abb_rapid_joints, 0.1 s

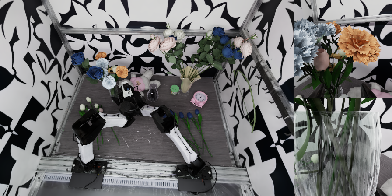R joints 42 157 111 45 -23 0, 480 214 96, 43 90 -2, 90 -43 0, 81. L joints -43 108 57 81 -72 29, 408 134 282, 86 49 15, 50 -87 -2, 46. Camera -164 -40 997, 56 3 -83, 5 -100 0
T_ROB_R: MoveAbsJ [42.3,156.8,111.4,44.9,-23.2,0.0], vmax, fine, tool0;
T_ROB_R: g_MoveTo 80.5;
T_ROB_L: MoveAbsJ [-43.3,107.9,56.7,81.5,-72.3,29.2], vmax, fine, tool0;
T_ROB_L: g_MoveTo 45.8;

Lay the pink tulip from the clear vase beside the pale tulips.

T_ROB_R: g_MoveTo 72.8;
T_ROB_L: MoveAbsJ [-39.5,103.9,54.0,75.7,-69.2,24.0], vmax, fine, tool0;
T_ROB_L: g_MoveTo 46.4;
